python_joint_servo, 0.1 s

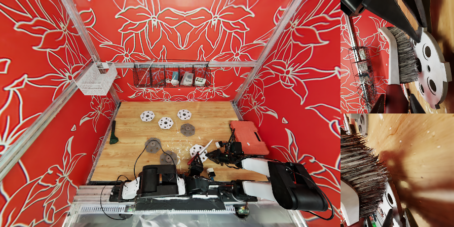R joints -2 78 13 0 -49 33, 209 -185 27, 32 75 -58, -24 -52 -82, 16. L joints -87 125 49 55 -69 79, 182 -96 75, 95 -27 -14, -9 17 -98, 30. Camera -60 64 791, 64 1 -76, 0 -100 -1
right.servo_j([-0.039, 1.370, 0.224, 0.007, -0.857, 0.579])
right.gripper.move(0.016)
left.servo_j([-1.513, 2.176, 0.852, 0.961, -1.208, 1.375])
left.gripper.move(0.030)

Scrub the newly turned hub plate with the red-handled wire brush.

right.servo_j([-0.035, 1.368, 0.231, -0.003, -0.850, 0.582])
right.gripper.move(0.011)
left.servo_j([-1.469, 2.213, 0.910, 0.949, -1.168, 1.423])
left.gripper.move(0.000)
